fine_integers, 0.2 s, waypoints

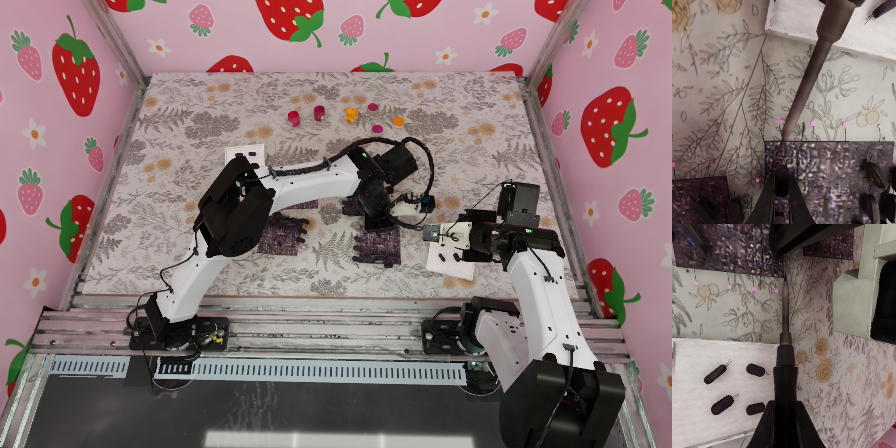R 208 -278 81, 51 27 -81, 85 -7 51, 15. L 250 -141 27, -2 -33 -94, -100 2 1, 9. Camera -168 -40 832, 46 2 -89, 2 -100 -2
20786,-27799,8100,19915,20133,8648,1499,24969,-14115,2731,20135,-20550,3287,915

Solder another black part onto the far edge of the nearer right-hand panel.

20735,-27414,7164,19895,20176,8604,0,25083,-14070,2229,20198,-20542,3279,0
